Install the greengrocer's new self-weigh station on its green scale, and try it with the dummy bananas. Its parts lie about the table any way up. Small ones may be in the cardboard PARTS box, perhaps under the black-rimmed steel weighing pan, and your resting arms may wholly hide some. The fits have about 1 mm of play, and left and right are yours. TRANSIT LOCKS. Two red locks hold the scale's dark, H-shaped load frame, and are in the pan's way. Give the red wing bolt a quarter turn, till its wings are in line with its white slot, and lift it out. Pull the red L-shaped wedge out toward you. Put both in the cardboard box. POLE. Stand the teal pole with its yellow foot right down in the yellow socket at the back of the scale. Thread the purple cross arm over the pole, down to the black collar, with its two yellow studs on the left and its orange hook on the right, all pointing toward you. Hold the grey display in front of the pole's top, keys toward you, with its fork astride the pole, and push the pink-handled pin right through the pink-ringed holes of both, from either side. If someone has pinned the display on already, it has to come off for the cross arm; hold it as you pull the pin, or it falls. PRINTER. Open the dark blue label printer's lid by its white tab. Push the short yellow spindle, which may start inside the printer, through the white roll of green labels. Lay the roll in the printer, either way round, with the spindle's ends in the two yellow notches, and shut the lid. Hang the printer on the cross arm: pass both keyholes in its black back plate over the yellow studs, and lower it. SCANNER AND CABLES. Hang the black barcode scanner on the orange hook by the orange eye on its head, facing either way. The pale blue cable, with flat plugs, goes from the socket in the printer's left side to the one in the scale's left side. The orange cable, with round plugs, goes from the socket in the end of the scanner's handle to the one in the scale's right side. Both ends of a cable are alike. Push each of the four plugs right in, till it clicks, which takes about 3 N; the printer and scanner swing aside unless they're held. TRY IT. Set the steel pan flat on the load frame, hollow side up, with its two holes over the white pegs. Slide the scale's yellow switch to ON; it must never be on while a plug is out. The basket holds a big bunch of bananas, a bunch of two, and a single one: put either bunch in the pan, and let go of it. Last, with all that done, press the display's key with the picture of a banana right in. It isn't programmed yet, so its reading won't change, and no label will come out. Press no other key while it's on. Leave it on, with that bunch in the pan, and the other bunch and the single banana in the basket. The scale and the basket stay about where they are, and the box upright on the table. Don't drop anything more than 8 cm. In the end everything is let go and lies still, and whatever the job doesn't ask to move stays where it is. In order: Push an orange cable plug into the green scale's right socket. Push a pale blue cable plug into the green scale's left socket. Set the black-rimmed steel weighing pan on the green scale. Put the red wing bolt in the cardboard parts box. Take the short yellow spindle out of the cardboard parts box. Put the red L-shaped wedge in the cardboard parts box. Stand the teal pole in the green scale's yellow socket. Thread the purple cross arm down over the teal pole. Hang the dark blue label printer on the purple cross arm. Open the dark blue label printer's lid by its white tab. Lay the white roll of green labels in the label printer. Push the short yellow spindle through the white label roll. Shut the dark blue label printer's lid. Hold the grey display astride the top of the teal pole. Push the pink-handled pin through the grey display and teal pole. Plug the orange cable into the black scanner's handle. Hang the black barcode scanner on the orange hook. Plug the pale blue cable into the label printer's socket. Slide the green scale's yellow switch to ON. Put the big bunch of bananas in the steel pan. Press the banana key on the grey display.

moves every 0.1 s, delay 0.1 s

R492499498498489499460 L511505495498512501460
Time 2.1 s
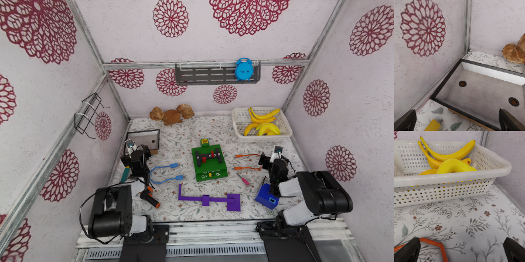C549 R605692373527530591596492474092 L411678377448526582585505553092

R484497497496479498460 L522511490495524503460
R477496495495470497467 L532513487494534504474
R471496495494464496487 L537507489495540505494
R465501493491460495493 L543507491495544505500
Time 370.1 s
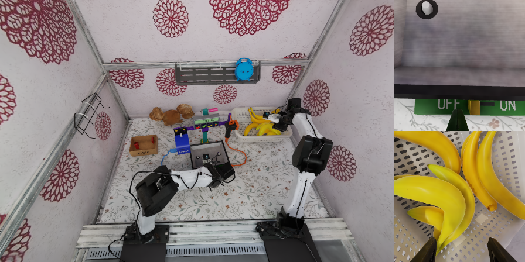C549 R620685423498585553539451578057 L512705350491585551599501516000

R499538515497499500500 L512507505501502498500
R499534517 L516500505501502497500
R498525515 L518496505502502496500
R498519511 L519495505502503495500
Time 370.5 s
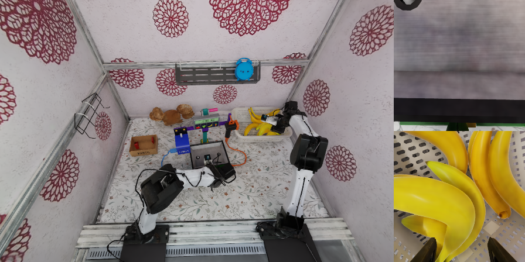C549 R621693426498586551539453580057 L514708351491586551599501516000

R498515507 L520495504502503495500
R499513506 L522494504502503494500
R499514506 L525493504503503493500
R498514504 L524493504503502493500
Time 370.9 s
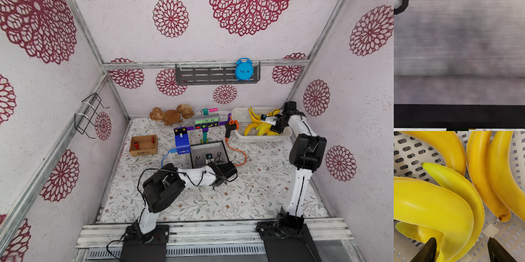C549 R621694427498586552538453579057 L517708352493586551599499516000

R498512501 L525493504503502493500
R499506500 L527493504503502492500
L525493504503502492500
L524493503503502492500
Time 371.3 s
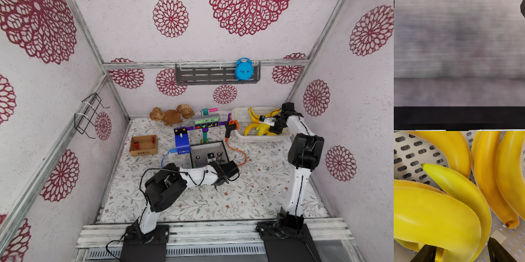C549 R620697428498586550538454580057 L519708353493586551599499515000

L525493504504502492500
L525493504504502491500
L524493504504502491500
L524493504504502491500
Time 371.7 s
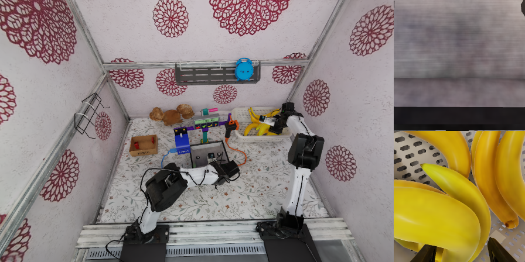C549 R620697428498586550538454580057 L519708353493586551599500515000

L520494503504502492500
L517495502503502493500
L510496501503501495500
L503498500502501497500
L497496497502501499500
L492494494501501501500
L489486488
L487478484501500502500
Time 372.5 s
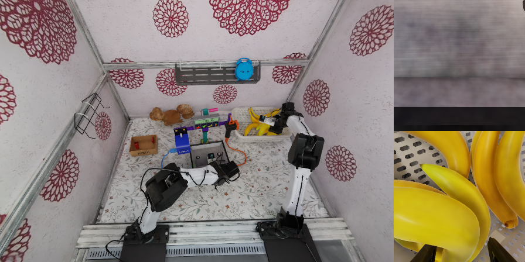C549 R620697428498586550538454580057 L519708352493586551599500515000

L488476485
L488476486
L487479488
L487480490501499503500
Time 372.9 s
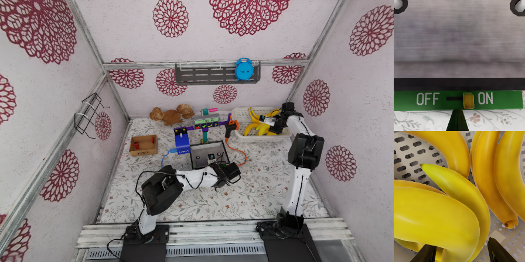C549 R620697428498586550538454580057 L518704348494586551599499514000

L489479491
L491478493
L492478494
L493477495
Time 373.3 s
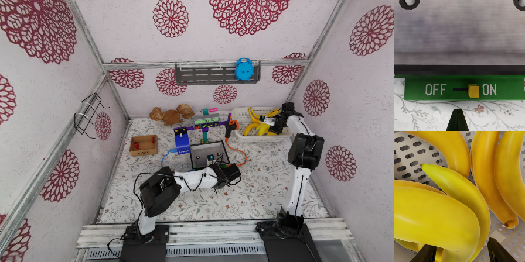C549 R620697428498586550538454580057 L517702346492586550599500515000

L493478495
L493480496
L492482498
L492484499
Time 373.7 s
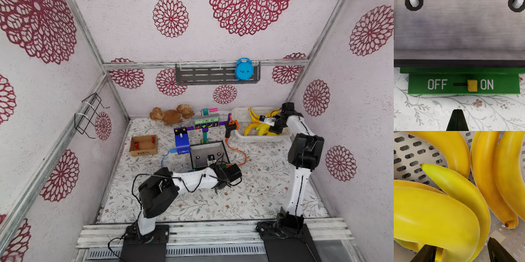C549 R620697428498586550538454580057 L517700344492586550599500515000

L492485500
L493485500
L493485500503500501500
L494487501
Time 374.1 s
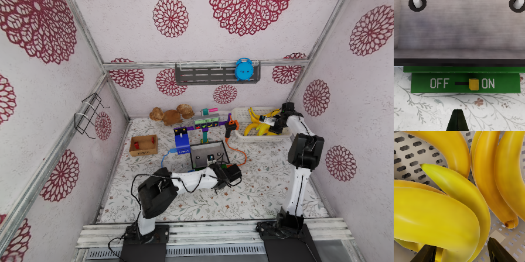C549 R620697428498586550538454580057 L517698344492586550599500515000

L496492501
L498498500
hold
hold
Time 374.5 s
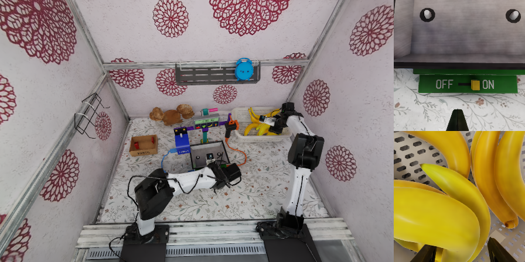C549 R620697428498586550538454580057 L515695344491585552599501515000

hold
hold
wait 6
R500500500500500500460
R500500500500500500460
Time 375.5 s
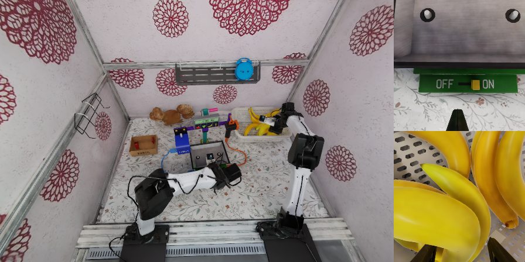C549 R620697428498586550538454580038 L516695344491585552599501515000

R500500500500500500462
R500499500501500500473
R500499500501500500473
R500499500500500500473
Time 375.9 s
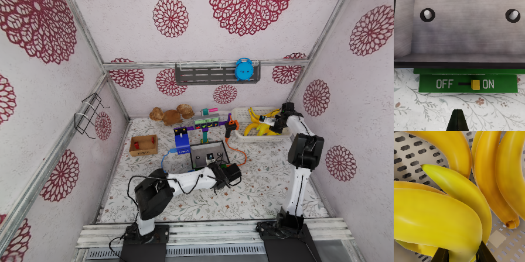C549 R620697428498587550538454580028 L516695344491585552599501515000

R500483502502500500490 L485486505506506499500
R500467503504500500490 L470471509513511498500
R500452504506500499490 L457456512519515497500
R500442505509500499490 L454443518524517496500
R499438500510500499490 L457442522526518496500
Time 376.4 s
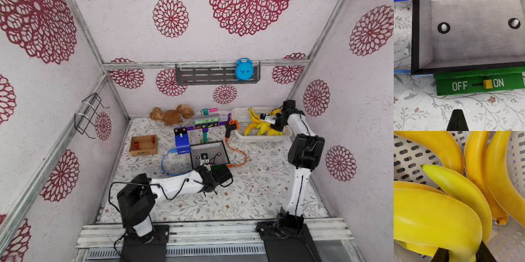C549 R620691429498585552538452579028 L504685345501578562600497503000

R499433495510500498490 L458448521526520498500
R498425488510500498490 L459451519526521500500
R499417485511500498490 L462450518526522500500
R498417479510499499490 L468450515525523500500
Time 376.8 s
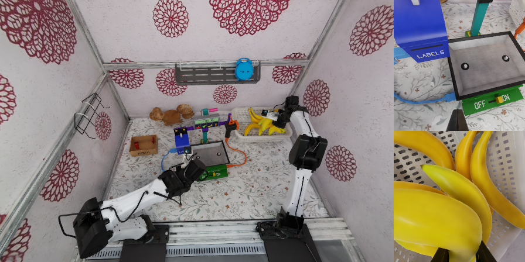C549 R620680427499584554537450578028 L487669350513560579599495487000

R498422474508499499490 L472451513524525500500
R491437464505499500490 L477455510523526500500
R484450457504498500490 L481459508522526501500
R472467446502497501490 L497473503516523501500
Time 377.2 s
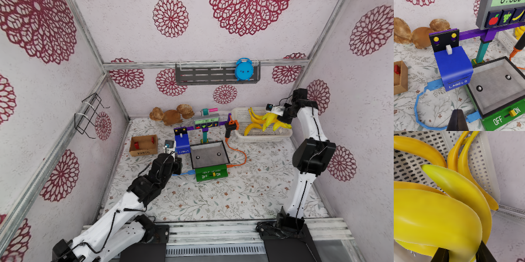C549 R619664418500582557537447576028 L472654355524542587597498475000

R464478440501495501490 L511485499510519501500
R458484441503495501490 L519495496506516500500
R454485445505494500490 L515497497504511499500
R451485452506495500490 L511497498504508499500
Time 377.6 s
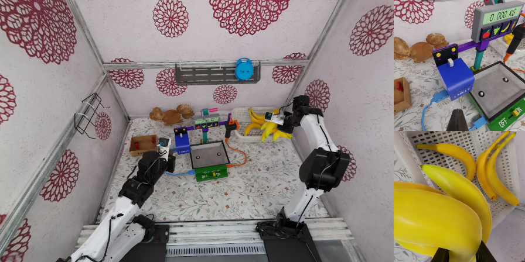C549 R607665396496586550534454582028 L472651355533538586593501464000

R450485458506497501490 L509497499504507499500
R445487466506498501490 L507497499504505498500
R441491470505500501490 L504496499503503498500
R438493473504501502490 L501495500
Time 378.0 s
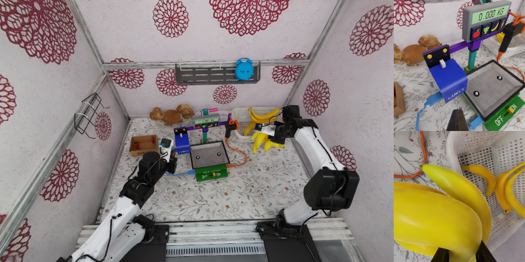C549 R588665382492586550526454585028 L475651355538537585591501458000

R438494474503502502490 L499495500
R440494475503503502490 L498498501
R441495474503504503490 L498499501
R442496472502505503490 L498501501
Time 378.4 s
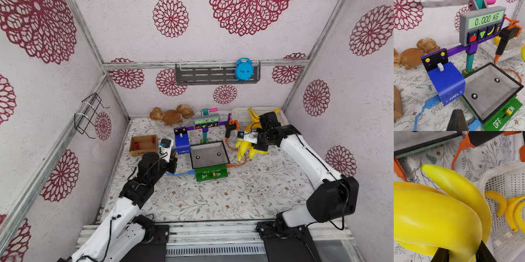C549 R567666374489587548521455587028 L476650355539534585591501458000

R443496471502505503490
R444495479502506503490
R445496487501506503490
R446496507501507503490
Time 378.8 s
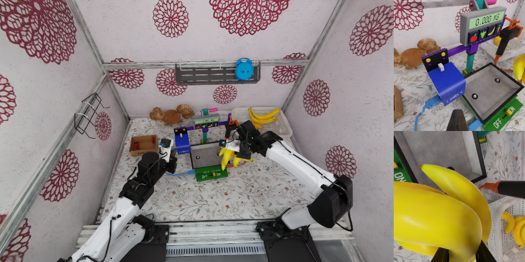C549 R543668364486588545517457589028 L475650355539534585591501458000

R445494522502508503490
R451495533503508503490
R457497537504507503490
R471507534504506502490
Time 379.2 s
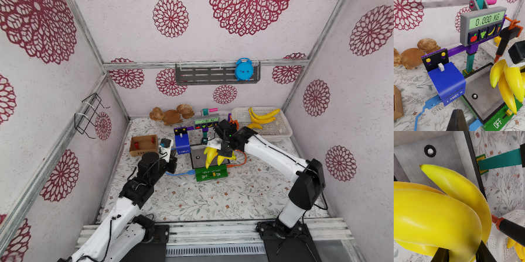C549 R526670371487588545519458589028 L475650355539534585591501458000

R481515531503505502490
R491510520503504502490
R494498514505503503490
R495486510506502504490
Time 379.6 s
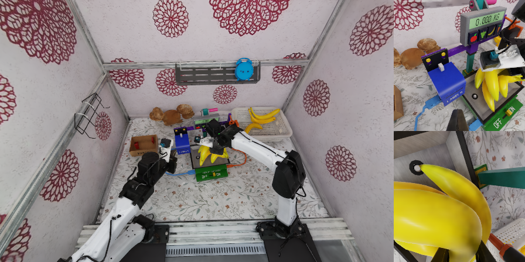C549 R520678377490590543520460589028 L475650355539534585591501458000

R495483509506502504490
R496484508506502504490
R497485508506502504490
R498487506505502503490
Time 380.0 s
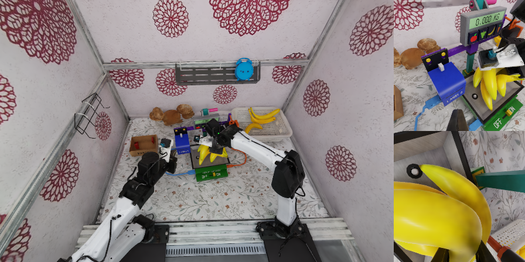C549 R519677379488589545521458588028 L475650355539534585591501458000

R499489504503502503490
R500490502502501502490
R500491501
R500493500
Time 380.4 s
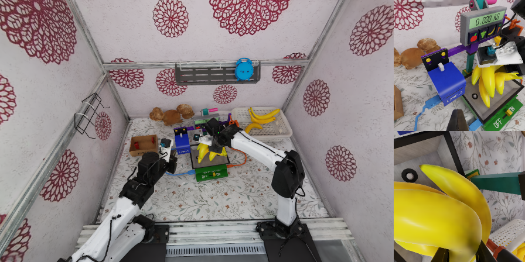C549 R519676380488588547523457587028 L475650355539535585591501458000

R501495500
R501495499
R501496500
R501498500
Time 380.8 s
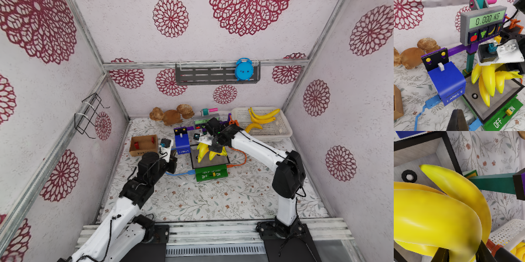C549 R519674380487587548523456587028 L475650355539535585591501458000

hold
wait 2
R499507502501501500490
R498513503
R498514503
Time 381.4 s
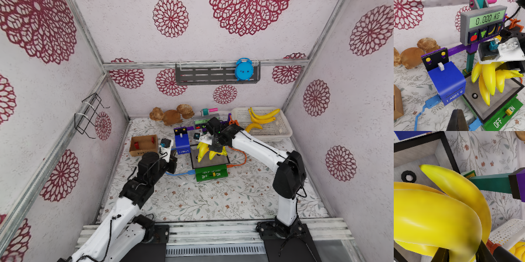C549 R519673381486586549524455586028 L475650355539535585591501458000

R500518501
R500520500
R500522499
R501519499
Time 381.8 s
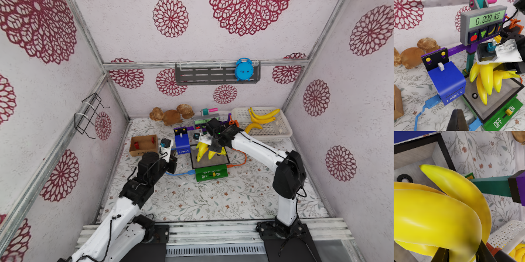C549 R518675381486585550524454585028 L475650355539535585591501458000

R501519499
R501520499
R501523498
R501522498
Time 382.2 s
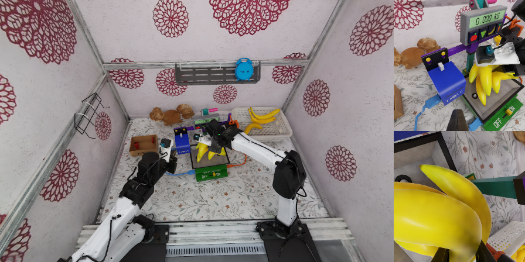C549 R518677381486585550525454585028 L475650355539535585591501458000

R501518498
R501515498
R501515498
R502516497498500497490
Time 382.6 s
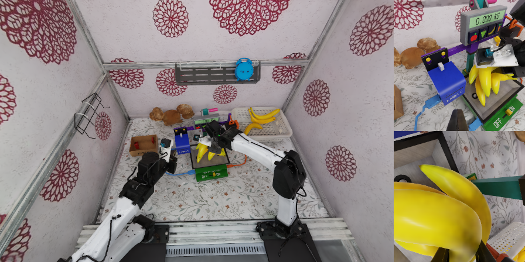C549 R518678382485585551525454585028 L475650355539535585591501458000

R502516497498500497490
R502514497
R500510498
R499507499
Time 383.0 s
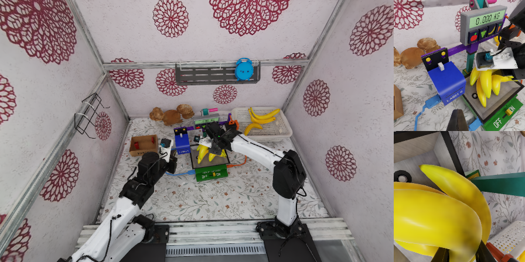C549 R519680381487586550524454585028 L475650355539535585591501458000

R499506500
R500506500
R500506500
R500505499
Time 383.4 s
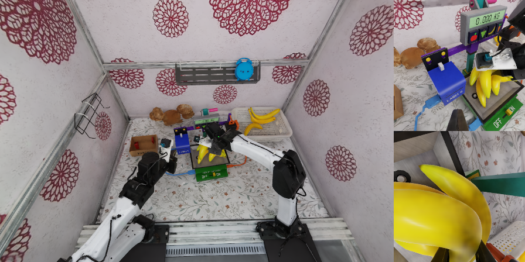C549 R519681381487586550524454585028 L475650355539535585591501458000

R500502499
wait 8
R500501500500500500523
R500501500500500500523
R501501500500500500520
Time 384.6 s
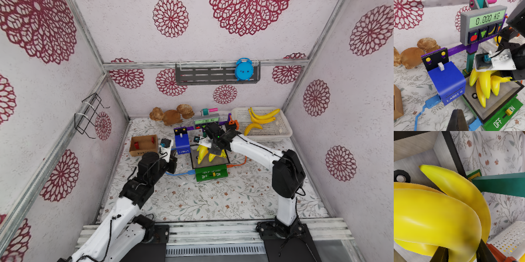C549 R519681381487586550524454585048 L475650355539535585591501458000

R501501499
hold
hold
R502487494
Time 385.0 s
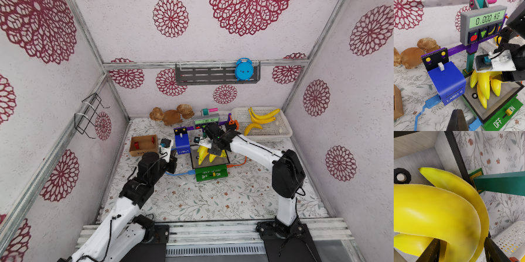C549 R519682381488586549524454586049 L475650355539535585591501458000

R505474487500501502500
R516466481500504505500
R526457476500507508500
R539454474500513514500 L518499510502496500500
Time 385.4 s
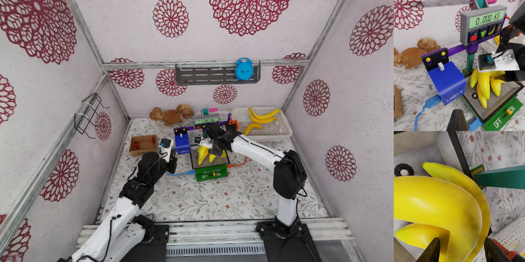C549 R522678378488586549527455585049 L475650355539535585591501458000

R548459474499517518500 L537498519503492499500
R558468476497521521500 L554494528506488497500
R560474477496523523500 L555487536509483495500
R557474477497523525500 L550475541513478493500
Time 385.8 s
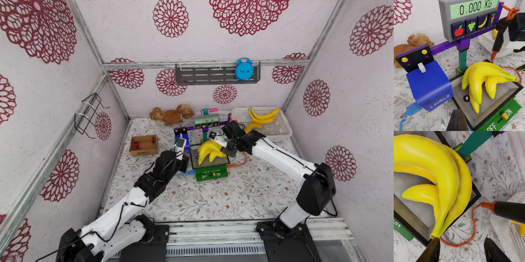C549 R538669372485584552548461578049 L489657359536540584591504459000

R554474476497522526500 L549463541516477490500
R552473475498521526500 L548462540516478489500
R551474475497521526500 L546469538514479490500
R551476474497520526500 L535475536511482492500
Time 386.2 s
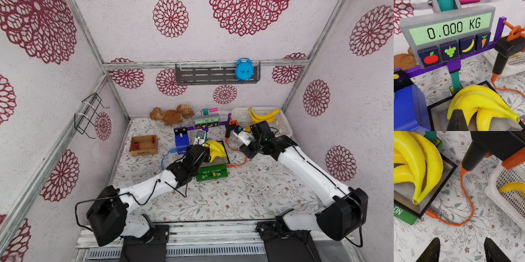C549 R560662367481581556575476561049 L508655372522532592597506475000

R550478473496520526500 L527479535509485493500
R529486477497512520500 L512482533507489494500
R507492483497503513500 L504484533506493496500
R490497488498497508500 L498488523504495497500
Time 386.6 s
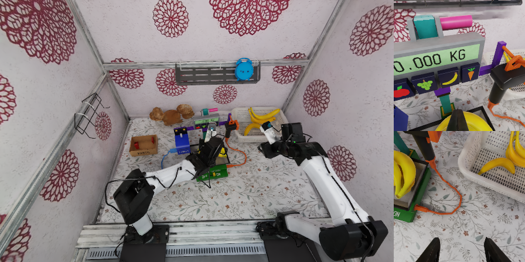C549 R578656362478577560591494541049 L517651384512524596599502487000

R490498491498496505500 L497491514503497498500
R493498493499497504500 L501493505
R494498494499497503500 L504494502
R496497495 L504494502
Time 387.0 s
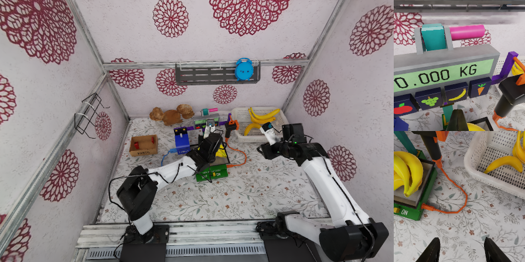C549 R576656361474577558590498543049 L516650387509523597600501490000

R498497496 L503494502
R499496498 L503495502
R500496499 L502497501
R500497500
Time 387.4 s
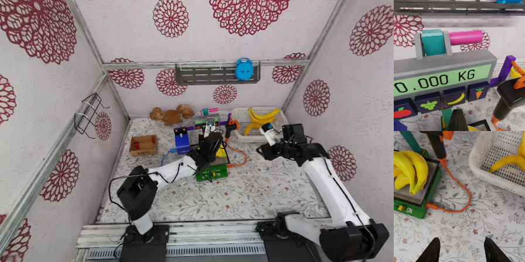C549 R576656360472577557590500544049 L516648388510522597599500490000

R501498501
R501498501
R501498501
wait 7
L499500505501500500500
L498500510502499500500
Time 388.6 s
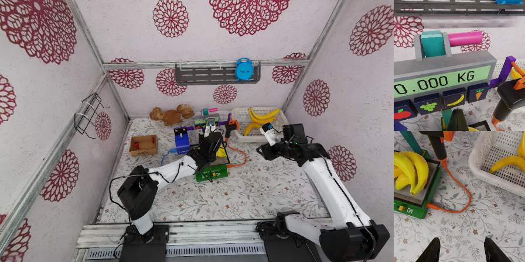C549 R576656360472577557590500544049 L516648388509521597600501490000

L497500512
L494499514
L492497513501499499500
L494495511502499499500
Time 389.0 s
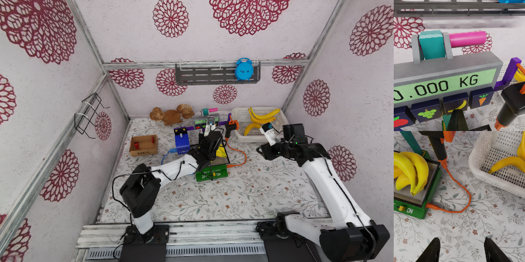C549 R576655360472577558590500544049 L515649391507520598600502492000

L497496508
L496496509
L494496510501499499500
L494496510
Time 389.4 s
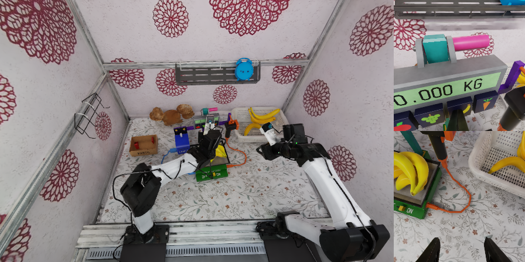C549 R576655360472577558590500544049 L515648392507520598600502493000

L493496510
L492496511501499498500
L492496510
L493496509
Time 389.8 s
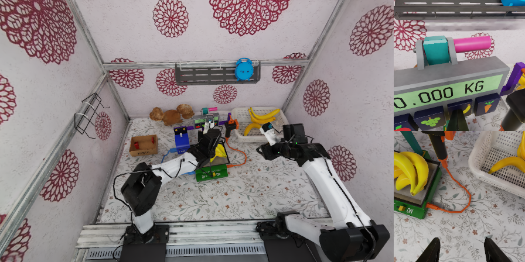C549 R576655360472577558590500544049 L515648393507520598600502493000

L493496508
L493496508
L493496508
L493496508
L494497507
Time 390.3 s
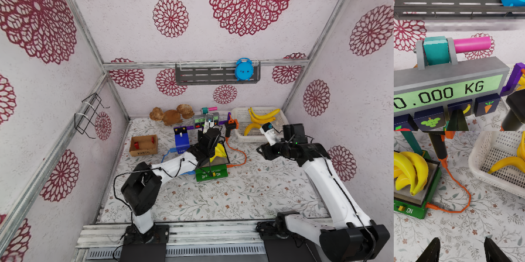C549 R576655360472577558590500544049 L515648394508520598600501492000

L493497506
L493497506501497499500
L492497506501497499500
L492497506501497499500
L492497506501497499500
L493497506501497499500
L492497506501497499500
L492497506501497499500
L492497506501497499500
L492497506501497499500
L495498498501498499500
L498500491501499500500
L501501481500500500500
L503503472
